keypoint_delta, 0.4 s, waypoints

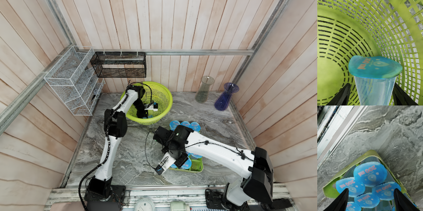R 75 664 200, 1 100 0, -70 1 71, 67. L -86 751 504, 35 91 -21, 5 -25 -97, 62. Camera 799, 0 77 64, 100 0 0

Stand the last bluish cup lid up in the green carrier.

R499500500499500503505500497 L504519505500502505500499496
